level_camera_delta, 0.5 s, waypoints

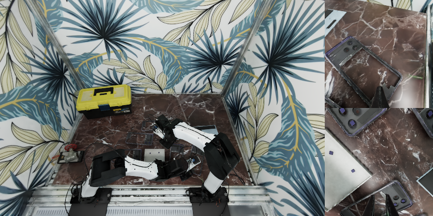R 30 806 369, -9 99 12, 65 -3 76, 15. L 168 828 239, 76 59 29, 36 0 -93, 0. Camera 878, 0 78 62, 100 0 0

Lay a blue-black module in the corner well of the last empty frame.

R454502484487604513505 L493516498499501503500
